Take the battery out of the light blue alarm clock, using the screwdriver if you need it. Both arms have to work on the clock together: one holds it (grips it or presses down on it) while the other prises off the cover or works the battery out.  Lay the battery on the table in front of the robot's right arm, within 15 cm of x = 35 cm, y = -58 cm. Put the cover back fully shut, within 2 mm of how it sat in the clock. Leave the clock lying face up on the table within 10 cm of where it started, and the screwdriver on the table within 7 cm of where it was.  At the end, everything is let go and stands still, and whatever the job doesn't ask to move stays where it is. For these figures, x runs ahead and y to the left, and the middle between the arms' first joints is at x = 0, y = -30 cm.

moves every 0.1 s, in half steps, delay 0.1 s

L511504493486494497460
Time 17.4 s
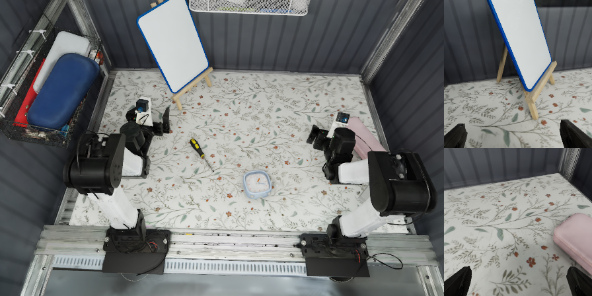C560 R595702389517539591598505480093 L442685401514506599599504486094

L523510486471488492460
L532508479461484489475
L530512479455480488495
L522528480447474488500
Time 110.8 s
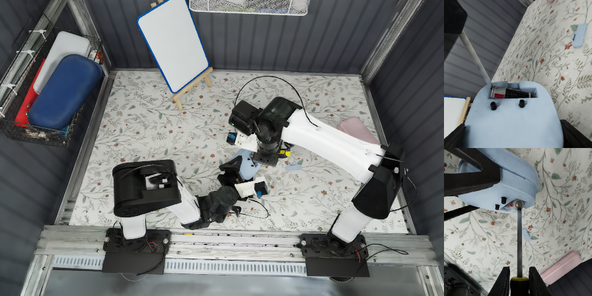C560 R534678348515596524525473593017 L521697348548519586543580458088

hold
R500498500
R502496500
R502496500
R502496500
R502496500
R502496500
R500496500
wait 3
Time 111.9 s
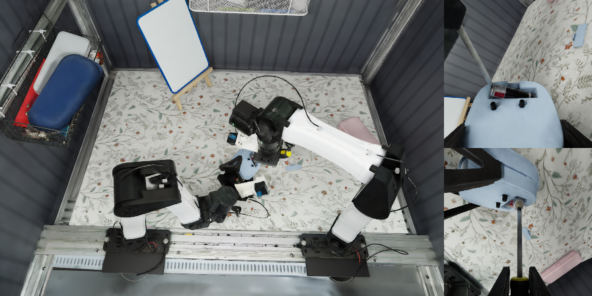C560 R535677347516596523525473593017 L521697348548518586543580458088

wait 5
R498496502
R498494502
R498494502
R500496502
hold
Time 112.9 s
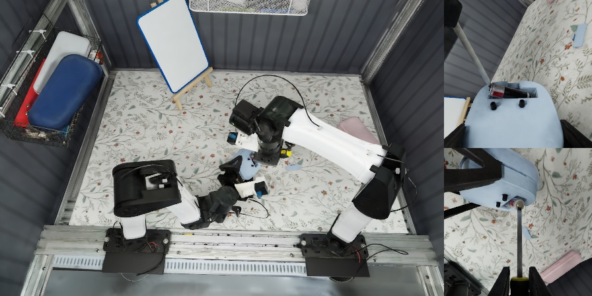C560 R535677347515596523525474593017 L521697348549519585543580458088

hold
R498498502
hold
R498498502
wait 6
R498496502
R498494502
R498490504
R498488504
R498488504
R499488506 L498506498
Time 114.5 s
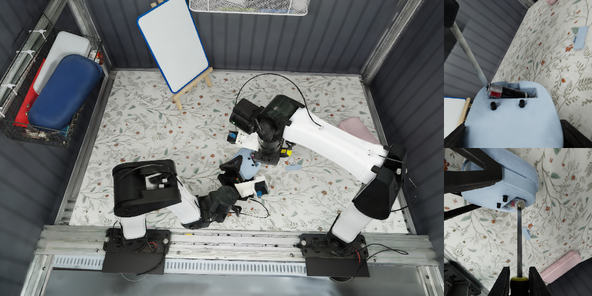C560 R534676347515596523525473593017 L521696348549518585544579458088

R497488508 L498508498
R497488512 L496510498
R501488510 L496512496499502506490
R507490507 L496514496499502506490
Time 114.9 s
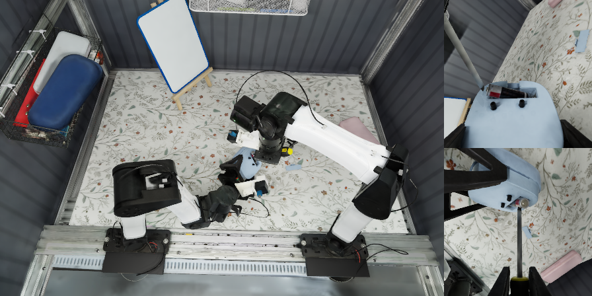C560 R534673346513597522525475594017 L521696348549517586546579459088

R507494507 L496512496499502506490
R505494512 L496512496499502506490
R501494514506502499490 L496512496499502506490
R499494514506502499490 L496512496
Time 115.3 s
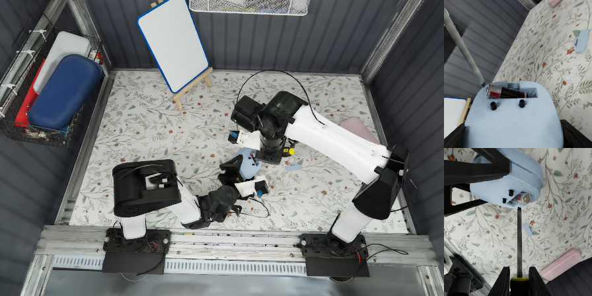C560 R535673345514597521524476594017 L521696348549517585545579458088

R499494516508502501490 L496510498
R499494516508504501490 L496508498
R499496514506504501490 L498504498
R499496514506502501490
